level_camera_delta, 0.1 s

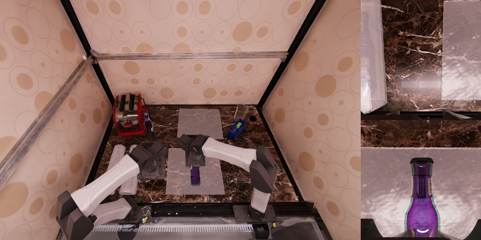R 77 799 334, 1 97 25, 100 -1 0, 46. L -133 749 256, -1 97 25, 100 2 0, 70. Camera 876, 0 77 64, 100 0 0

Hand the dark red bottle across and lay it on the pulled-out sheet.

R502519504500500500479 L500500500500500500501
